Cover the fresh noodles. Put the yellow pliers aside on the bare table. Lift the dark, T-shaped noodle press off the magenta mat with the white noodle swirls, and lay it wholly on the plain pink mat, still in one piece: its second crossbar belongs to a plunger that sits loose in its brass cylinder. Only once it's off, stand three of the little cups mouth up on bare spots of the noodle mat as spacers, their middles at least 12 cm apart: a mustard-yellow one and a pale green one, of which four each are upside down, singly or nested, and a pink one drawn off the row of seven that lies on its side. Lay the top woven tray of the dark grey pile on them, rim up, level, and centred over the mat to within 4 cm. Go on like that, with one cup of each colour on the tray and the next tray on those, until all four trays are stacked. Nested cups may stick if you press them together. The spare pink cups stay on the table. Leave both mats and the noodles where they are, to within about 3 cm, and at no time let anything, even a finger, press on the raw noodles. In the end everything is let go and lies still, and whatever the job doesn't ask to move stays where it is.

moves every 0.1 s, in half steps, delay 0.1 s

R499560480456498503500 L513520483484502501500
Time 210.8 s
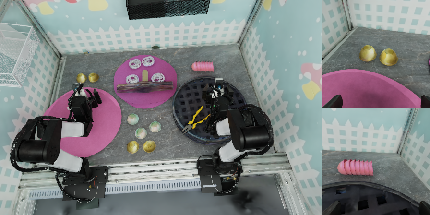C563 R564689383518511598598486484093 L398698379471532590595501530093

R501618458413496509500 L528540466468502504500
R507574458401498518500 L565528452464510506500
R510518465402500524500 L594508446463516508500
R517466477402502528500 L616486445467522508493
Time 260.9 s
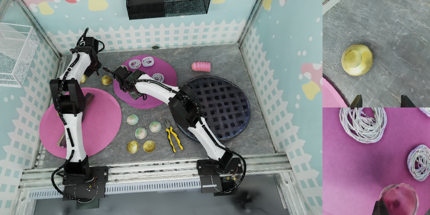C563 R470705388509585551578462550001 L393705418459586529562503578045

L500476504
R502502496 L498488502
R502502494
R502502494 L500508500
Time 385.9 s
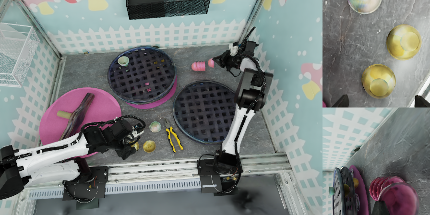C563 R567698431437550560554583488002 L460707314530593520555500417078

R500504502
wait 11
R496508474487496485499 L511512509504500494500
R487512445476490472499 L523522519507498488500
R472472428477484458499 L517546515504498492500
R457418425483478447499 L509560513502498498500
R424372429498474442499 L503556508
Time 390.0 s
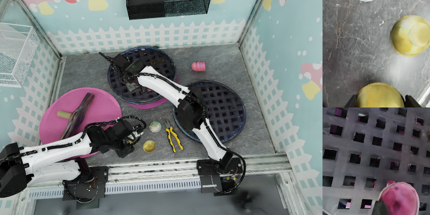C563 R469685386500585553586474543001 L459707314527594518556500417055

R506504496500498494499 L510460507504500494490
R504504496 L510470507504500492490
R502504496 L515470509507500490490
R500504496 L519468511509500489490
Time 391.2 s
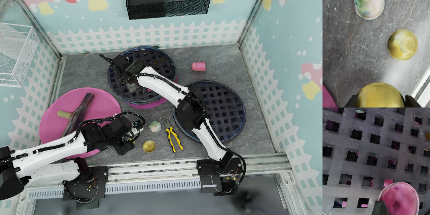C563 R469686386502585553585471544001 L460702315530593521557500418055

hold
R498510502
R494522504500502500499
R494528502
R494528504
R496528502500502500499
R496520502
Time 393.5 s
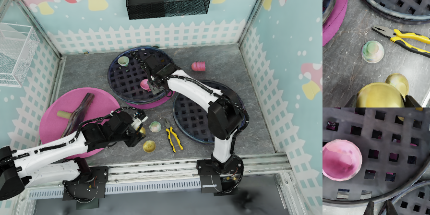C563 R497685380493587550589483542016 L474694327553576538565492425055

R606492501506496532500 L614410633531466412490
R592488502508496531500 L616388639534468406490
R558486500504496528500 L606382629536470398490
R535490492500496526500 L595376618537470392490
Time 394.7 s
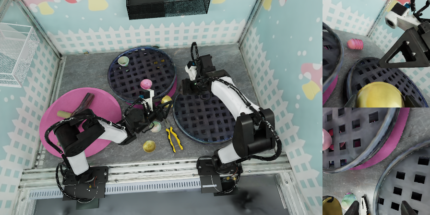C563 R521686371448581527586550513058 L503683359571503570561448440055

R463464458426522588523 L488500495
R467462458426522588515 L488504493
R469464456422518587516 L492506496
R473466456420516589509 L496504498
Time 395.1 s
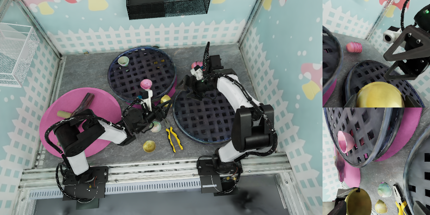C563 R518683367424563512561577481084 L502683359571501571560447440055

R478468471422518587507
R481466483427518584500 L498504500
R477468483437516572500 L500506500
R473474476448512561500 L500506500
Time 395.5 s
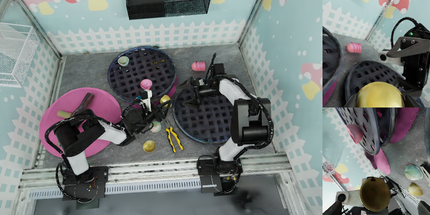C563 R516684363407537504528579445091 L502683359571501571560447440055

R466474462465504544500 L500504500
R460462459484496531500
R467448476501492522500
R481452491505492518500
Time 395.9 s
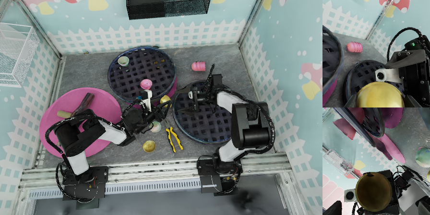C563 R511685357403525503516571431091 L502683359571501571560447440055

R494466498503496514500
R498474494501496512500
R498476492501494510500
R499476490503494510500
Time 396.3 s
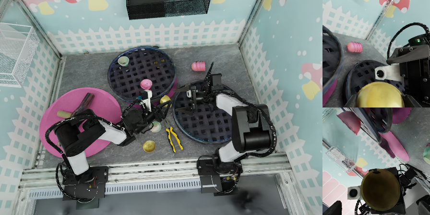C563 R511683358403523503514571431091 L502683359571501571560447440055

R498478492503494508500
R498482494504496506500
R500490498
R500496500
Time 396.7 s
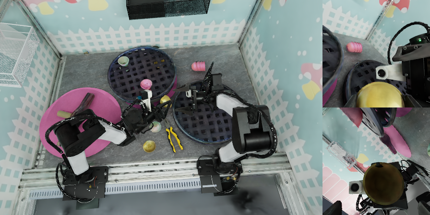C563 R510681356402519501513572432091 L502683359571501571560447440055

hold
hold
hold
R487492509506504504500
R473482516511506509500
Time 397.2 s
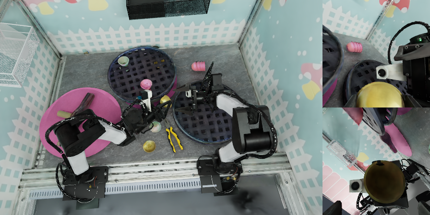C563 R510680357402518501513573432091 L502683359571501571560447440055

R455502507505504508500
R442520500498500506500
R451530509494502502500
R463536518492504498500
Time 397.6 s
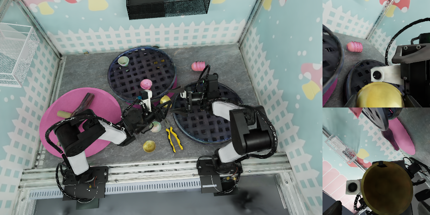C563 R502682354401514497512573433091 L502683359571501571561447440055

R481526521496508498500
R491516517498508498500
R495512514498508498500
R497516512496508496500
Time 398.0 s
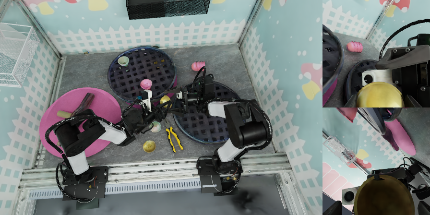C563 R500683356401513497512573433091 L502683359571501571561447440055

R497518510496506496487
R497518510496506496487
R498516508496506496478
R498512506498504498485
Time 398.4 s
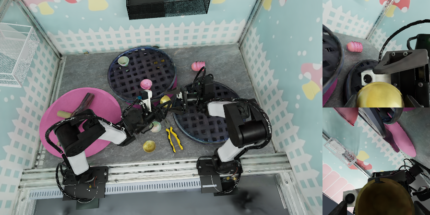C563 R500684357401515499511572432071 L502683359571501571561447441055

R500506502498502500478
R502502504500502500485
R502498504502502500490 L502502498
R502498504502502500491 L502502498
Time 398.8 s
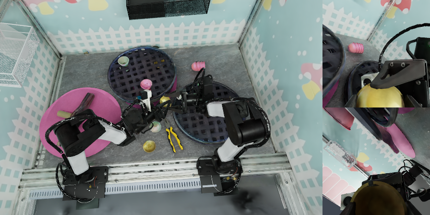C563 R500685356401515499511571430058 L501683359570501572561447441055

R502498504502502500491 L502502498500504502514
R502498504 L502500498500504502508
L502500496500504502522
L502496498500500500515
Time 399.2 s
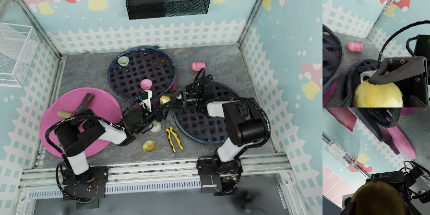C563 R500685357401515501511572432058 L502684359571502570561448440069

R501508490498496498490 L500490500502498498510
R501516482496494496490 L498486504502498496500
R518532501499500486490 L481486489502498496500
R535546522501506478490 L464488474
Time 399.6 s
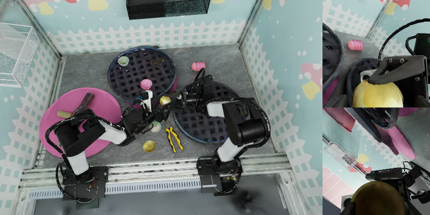C563 R500687356401517500513571431058 L501685358571503570561448440079

R532504570530512464490 L456486461
R522464606559514452490 L460478461504498494500
R509438621580510439490 L477472477506498492500
R506438623589506429490 L489472491506498492500
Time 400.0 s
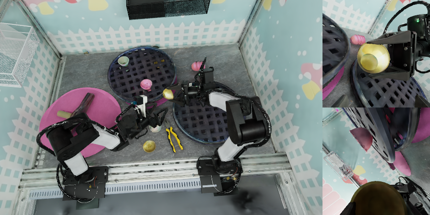C563 R503681374407533515521584450058 L495686351572506569561448440079

R505470613585502421490 L496476504504496492500
R503502608579498415490 L496480504504496492500
R506546601568496406490 L496480504504496492500
R510566597562494402490 L496480504504496492500
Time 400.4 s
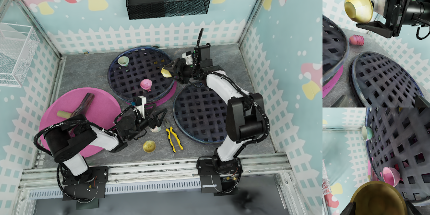C563 R502674394423552537552585489058 L495685351572505569561448440079

R510568593558488397490 L496484504502496494500
R508560595559484395490 L496488504
R498548602554480397490 L498492502
R485540607548478399490 L500496502
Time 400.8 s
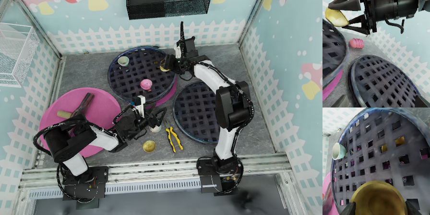C563 R500683410449570551585551515058 L494683352571502570561448440079

R476532603542478410490
R474526593535480422490
R482524561524486439490
R489518543517490455490
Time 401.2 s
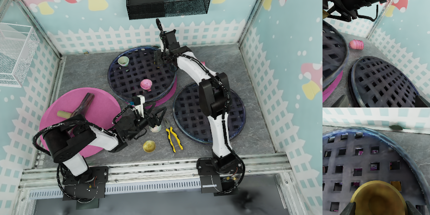C563 R493686425468572561594517530058 L494683352571502570561448440079

R499514518508494470490
R504510506503496482490
R506508498499498488490
R502506496498498492490
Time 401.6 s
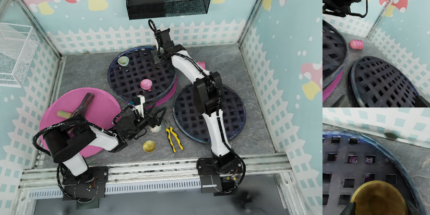C563 R492687430475572565594502533058 L494683352571502570560447440079

R500506496498498494490
R498506496498498494490
R498506498
R496504498
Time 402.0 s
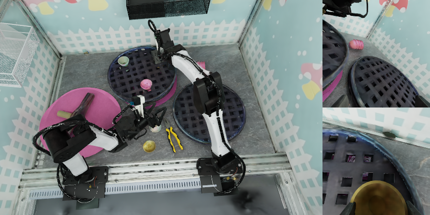C563 R493687429477572565594500534058 L494683352571502570560447440079

R498506498
R500504498
hold
hold
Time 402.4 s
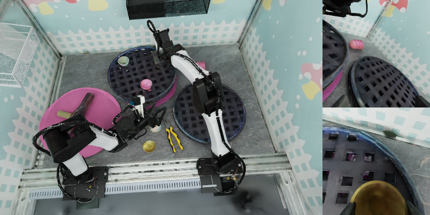C563 R492688429477573564594499534058 L494683352571502570560447440079

hold
R500506502504506496490
R500512502508512493490
R500522502508510493490
R502530500504508496490
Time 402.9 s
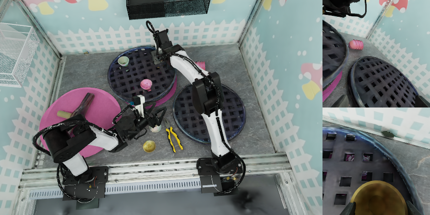C563 R492688429480573566594496533058 L494683352571501570560447440079

R506526502502506500490
R508520504502506502490
R506514504502506502490
R506510504
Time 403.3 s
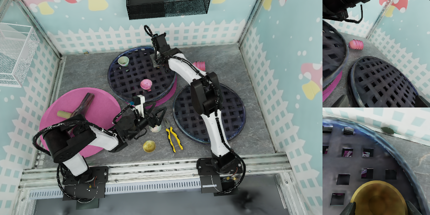C563 R492692428483573566595493532058 L494683352571502570560447440079

R506506504502504502514
R504506504502504504506
R504506504502504504518
R504508504500504504511
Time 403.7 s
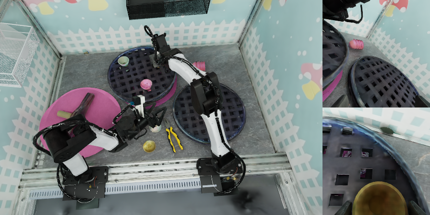C563 R492692428483573567595493531071 L494683352571502570560447440079

R508510498498504500508 L496522502494498508500
R508510495496502498500 L492546503487496517500
R507488490 L488570503474490532500
R507464488498500500500 L484584503465484544500
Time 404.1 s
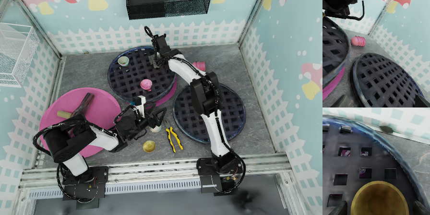C563 R492693428484573567595493530078 L494687352571508570563448442079

R534436476498502500500 L490562503461478550489
R558406470502504502500 L496536506459474554489
R603408450500508502495 L509554517456470567483
R642420437498510500495 L513590523451468583489
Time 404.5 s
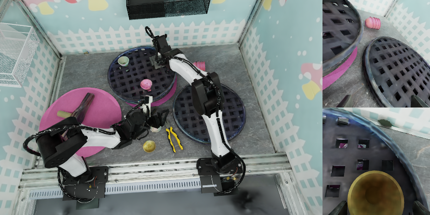C563 R498690424486575564595493529077 L499691354560536572578455457064

R665446432496512498493 L516618533448468593487
R660466434494510496500 L510630537448470601492
R647480429494508498494 L503582542459472588495
R637482424494506500500 L501528548471476572500
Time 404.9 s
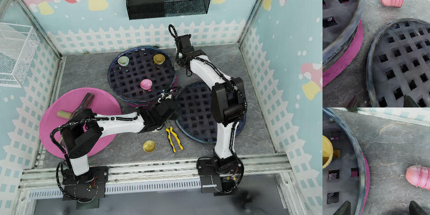C563 R527687413496579561598491518068 L513703363532568566595481475051

R632484414496504502493 L492496540483480551500
R628484410498504504495 L488490533490484537500
R622490401496502504494 L471510512492488530500
R616494401496502504500 L464522504495490524500
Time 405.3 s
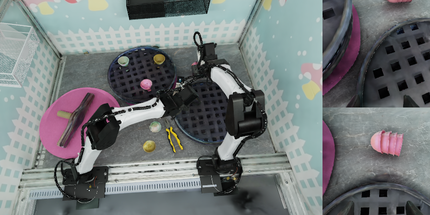C563 R552689398502583556599492509060 L520698369519575563598493480051

R614498401498502504494 L460524500495492520500
R613504397496500504495 L468516502497492514500
R611508397498502504494 L474512504499494510500
R606512398498502506500 L478508507502494508500
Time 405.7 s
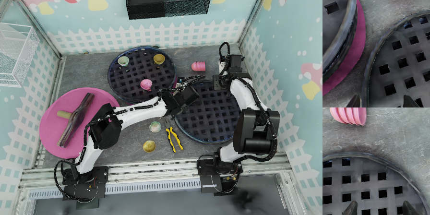C563 R574692382506585553600493499053 L517700368514578562598498481051

R601524394498504508500 L482506507502494506500
R597534394498506508500 L486506507502496504500
R583538397497508510500 L490506505
R570536408499508510500 L494506502
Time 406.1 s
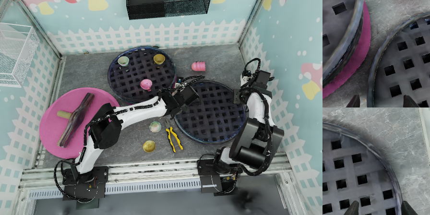C563 R595699364510587548599496486051 L515700369511577563599500483051

R546522435502504508500 L498508498
R529510456504500506500 L498508498
R507496482506494504500 L500504498
R492492496508490502500
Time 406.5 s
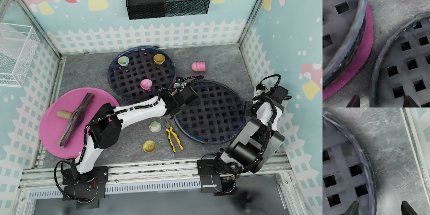C563 R604703354512588545598498478051 L514701369510577563599501483051

R484492501506490504500 L504498500
R486494501506492504500 L504498500
R486492501506494504500
R486492499506494504500
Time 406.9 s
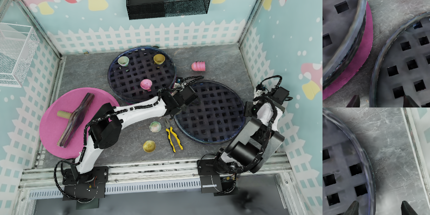C563 R604704355511588546598499480051 L514701369510577563599501483051

R488492499504494502500
R492492498
R494496498
R496500496
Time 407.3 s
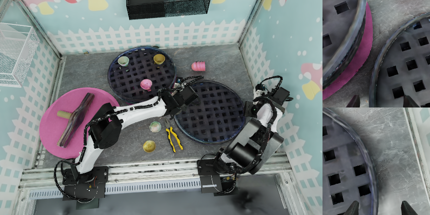C563 R603702355509587549598500482051 L514701369510577563599500483051

R496502496
R498502496
hold
hold
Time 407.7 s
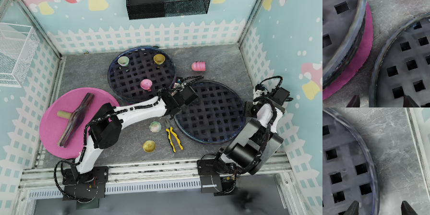C563 R602703354508587548599500483051 L514701369510577563599500483051

hold
hold
R502508498502508498500 L505510510500508498500
R502516498506516494500 L511522523502516494500
R495534492504518496500 L500542526502516496500
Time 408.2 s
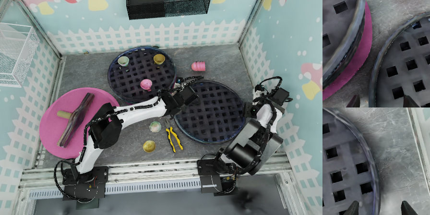C563 R601704353508587548598501481051 L514703370512577563598501481051

R493544492504516496500 L492552528500512498500
R498538500502512496500 L499540520500508498500
R506530506502508494500 L509528511502506496500
R513518513504506494500 L512522505502506496500
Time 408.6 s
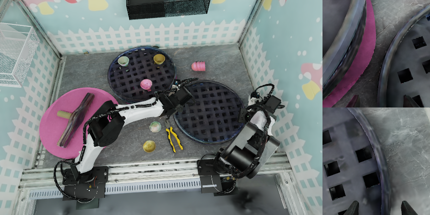C563 R598712350510588547597502476051 L512710373513577562598501478051

R511518511502504494500 L508524500500504498500
R507514508 L508516500
R508510506 L508512500
R509504509 L506508500
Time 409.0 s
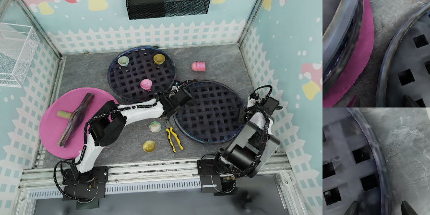C563 R599713350511587548597501476051 L512712373514577562597501477051

R508506506 L504506498
R508506506498504498484 L504506498498504500485
R508506506498504498484 L504506498498504500485
R506504504498504500478 L504504500498502500478
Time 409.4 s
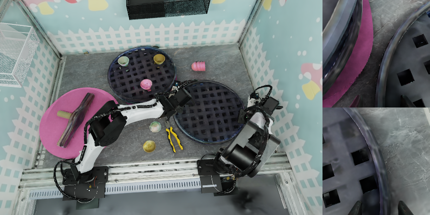C563 R599714351511587548597501475036 L513712373515577562597500476037

R506502504500504498486 L502504502500502500485
R508502502498502498479 L502502502500500500479
R502502502498502500486 L502498502500500500486
R494506496496500504492 L500500500498500502491
